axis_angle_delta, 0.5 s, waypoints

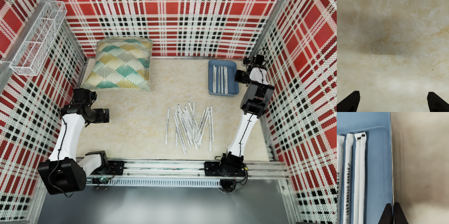R 555 -449 32, 51 16 -85, -8 -97 -23, 2. L 223 331 126, 36 2 -93, 8 -100 0, 86. Camera -186 -32 944, 48 1 -88, 1 -100 -1

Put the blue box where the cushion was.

right position: -0.6 0.0 0.0; rotation: -0.03 1.00 -0.09 0.7; gripper: 2.8
left position: 0.0 0.0 0.0; rotation: 0.17 -0.61 -0.78 0.1; gripper: 8.7
